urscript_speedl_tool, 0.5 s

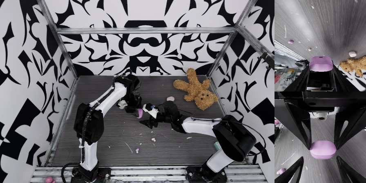R 44 751 405, -86 42 28, 30 -2 95, 80. L 13 726 423, 39 91 -13, 31 1 95, 58. Camera 879, 1 78 62, 100 -1 0

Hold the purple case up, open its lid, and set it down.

speedl(in_tool([-0.001, -0.001, 0.027, 0.00, 0.00, -0.01]), a=5) # right
rq_move(37) # right
speedl(in_tool([0.000, 0.000, 0.000, 0.00, 0.00, 0.00]), a=5) # left
rq_move(109) # left
